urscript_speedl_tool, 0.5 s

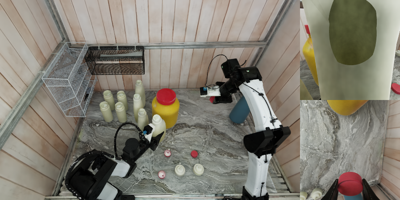R 311 645 561, -20 93 31, 2 -31 95, 38. L 21 743 440, 69 1 72, 72 0 -69, 44. Camera 911, -2 75 66, 100 3 0

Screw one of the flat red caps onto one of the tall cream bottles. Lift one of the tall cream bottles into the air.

speedl(in_tool([0.143, -0.078, -0.081, -0.08, 0.03, -0.93]), a=5) # right
rq_move(255) # right
speedl(in_tool([-0.073, 0.153, 0.036, -1.09, -0.46, 0.25]), a=5) # left
rq_move(255) # left
